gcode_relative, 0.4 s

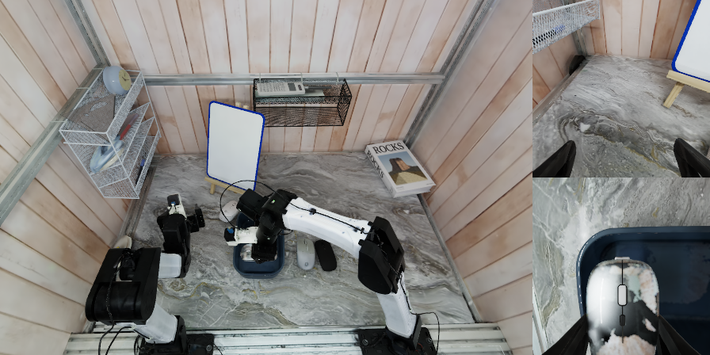R 235 74 110, -7 23 -97, 100 -4 -8, 56. L 396 337 101, 93 19 -32, 20 -98 -1, 90. Camera -104 60 881, 63 -2 -77, -3 -100 0

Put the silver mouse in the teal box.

T1 G91 G1 X-1.0 Y0.0 Z-50.7 A-0.1 B0.1 C0.0 S41.2
